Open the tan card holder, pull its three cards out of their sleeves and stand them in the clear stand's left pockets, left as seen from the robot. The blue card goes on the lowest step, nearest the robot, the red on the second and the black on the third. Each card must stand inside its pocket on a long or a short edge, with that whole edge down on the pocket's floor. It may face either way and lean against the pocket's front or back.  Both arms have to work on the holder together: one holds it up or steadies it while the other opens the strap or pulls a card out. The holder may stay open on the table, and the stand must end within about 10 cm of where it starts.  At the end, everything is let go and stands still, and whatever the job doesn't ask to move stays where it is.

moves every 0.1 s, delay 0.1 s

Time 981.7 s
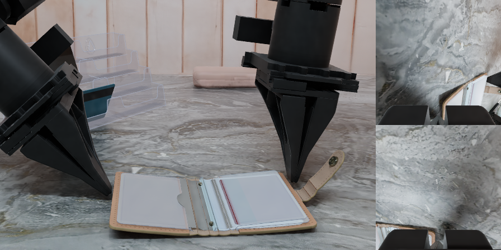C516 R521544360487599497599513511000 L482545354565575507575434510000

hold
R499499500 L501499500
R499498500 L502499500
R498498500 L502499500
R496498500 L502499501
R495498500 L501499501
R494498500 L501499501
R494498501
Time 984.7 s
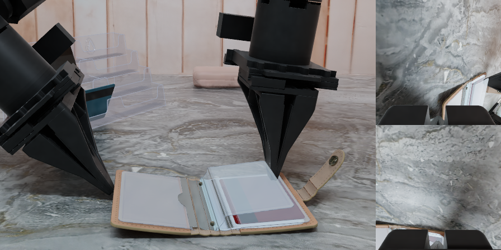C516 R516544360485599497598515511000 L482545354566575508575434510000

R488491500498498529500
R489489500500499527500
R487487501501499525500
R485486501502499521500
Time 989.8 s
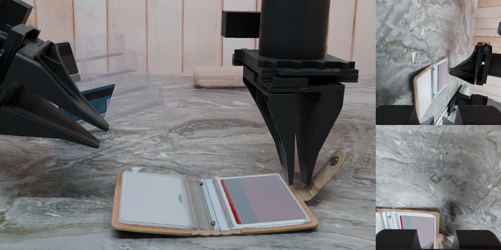C516 R521542353498600499599502512011 L482531349587548509548412506013

R499506501500500498500
R499509500
R498511499
R499511497
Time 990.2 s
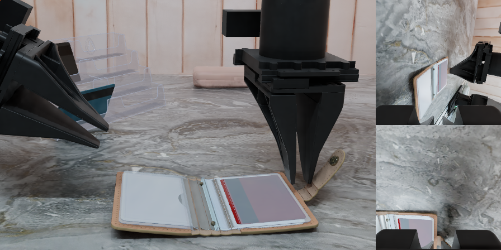C516 R522542354499600501599501512011 L482531349587548509548412506013

R500511495497500498500
R501510495497500498500
R501509495497500498500
R501508495497500498500
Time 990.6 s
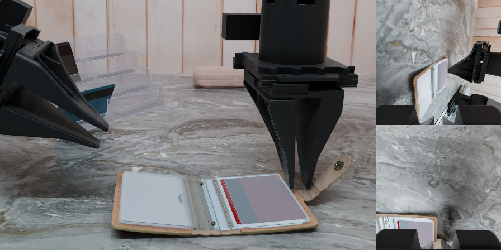C516 R522543354499600501599501512011 L482531349587548509548412506013

R501507495497500498500
R501507496497500498500
R501506496497500498500
R500504496
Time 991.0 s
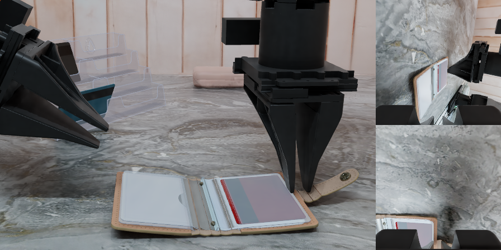C516 R522544354500600500599500512011 L482531349587548509548412506013

R500504496
R500504496
R503503496499502492500 L501500501
R505503495499503485500 L503500502500499499500
R501503495499502485500 L505501503
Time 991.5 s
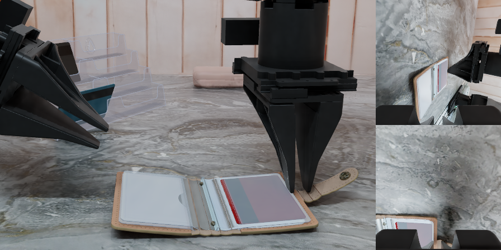C516 R522544354502600501599498512011 L482531349587548509548412506013

R496503495499502488500 L508501504
R491503495499502494500 L509502503
R486503495498501499500 L511502504
R481504495498501505500 L512502504
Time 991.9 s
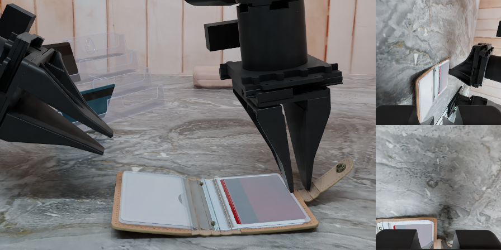C516 R522544354514599502598486512011 L483532349587548509547412508013

R476504495497501510500 L512502506503499500500
R472504495497500515500 L512501507504498500500
R467505495496500519500 L513500508504498500500
R466505496495498527500 L514499509504498499500
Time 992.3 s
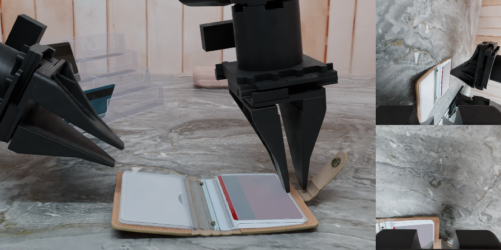C516 R520544354513599501598487512011 L485535348587548507548413508013

R468504497495497533500 L514500510504498499500
R476503497495497536500 L514499511504498499500
R483501497495497535500 L515498512504498499500
R494501496495498529500 L515496512504498499500
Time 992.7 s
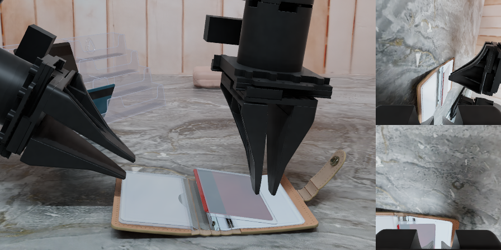C516 R514544353485599498598515512011 L487537348587549507548413509013

R503501496495500524500 L516497511504498499500
R502502495496499516500 L515497511504498499500
R501502495498498509500 L515498510504498499500
R501503495499497502500 L515498510504498499500
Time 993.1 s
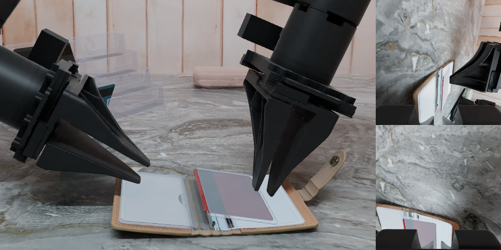C516 R514544353461592495592539507011 L490538349587549507548413509013

R502503496 L515498510504498499500
R503504496 L515498511504498499500
R503504496 L515497511504498499500
R503504496 L516497511504498499500
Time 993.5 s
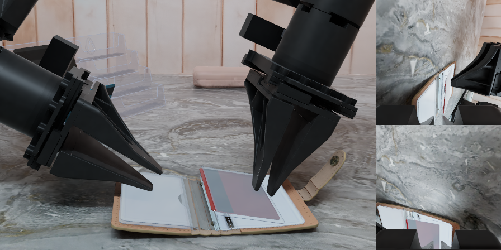C516 R514544353460592495591540508011 L492540349587549507549413509013

R503504496 L516497510504498498500
R503504496 L516498509504498499500
R503504496 L514498509503498499500
R503504496 L513497508503499499500
